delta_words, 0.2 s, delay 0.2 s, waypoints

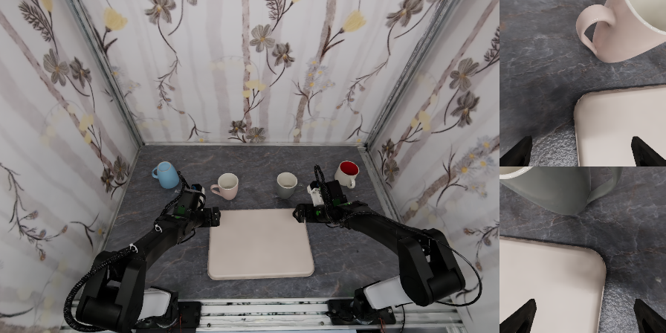R 233 833 453, -34 85 41, 94 30 17, 94. L -144 829 441, 26 80 55, 96 -26 -7, 94. Camera 900, 2 77 64, 100 -2 0

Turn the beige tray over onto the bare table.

R left 6 up 2 near 5 tipnear 3 tipleft 1 L right 18 down 2 near 8 tipnear 7 cw 2 tipright 2
